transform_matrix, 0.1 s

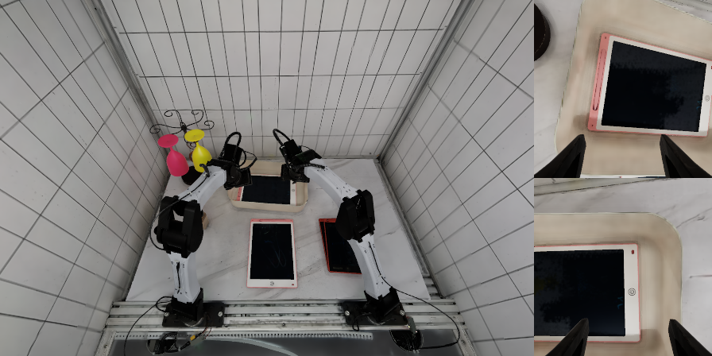R 509 -66 131, 47 -2 -88, -10 -99 -3, 71. L 476 163 138, 45 -17 -88, 8 -97 23, 66. Camera -119 51 892, 63 0 -77, -1 -100 -1
right matrix: 0.879 -0.099 0.467 0.509 -0.099 -0.995 -0.023 -0.066 0.467 -0.026 -0.884 0.131; gripper: 0.071
left matrix: 0.890 0.077 0.449 0.476 0.171 -0.970 -0.173 0.163 0.423 0.231 -0.876 0.138; gripper: 0.066

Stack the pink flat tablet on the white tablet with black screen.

right matrix: 0.886 -0.106 0.451 0.508 -0.097 -0.994 -0.044 -0.065 0.453 -0.005 -0.891 0.118
left matrix: 0.860 0.147 0.489 0.497 0.188 -0.981 -0.036 0.174 0.474 0.123 -0.872 0.136; gripper: 0.070
